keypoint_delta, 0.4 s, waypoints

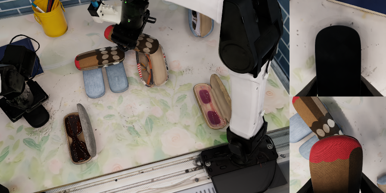R -52 538 515, -17 96 22, 35 -15 93, 62. L -356 667 363, -23 94 23, 72 0 69, 62. Camera 694, -1 86 51, 100 1 0

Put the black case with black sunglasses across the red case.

R443512461530502519469494492 L500500500488500488512500512
